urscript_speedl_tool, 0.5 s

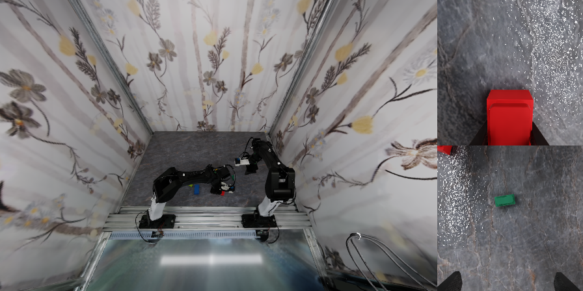R 188 772 424, -34 94 -5, -10 2 100, 77. L 13 879 304, 21 97 -9, -25 -4 -97, 31. Camera 900, 1 78 63, 100 -1 0

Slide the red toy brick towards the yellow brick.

speedl(in_tool([0.000, 0.000, 0.000, 0.00, 0.00, 0.00]), a=5) # right
rq_move(50) # right
speedl(in_tool([-0.016, -0.045, 0.015, 0.08, 0.00, -0.25]), a=5) # left
rq_move(255) # left
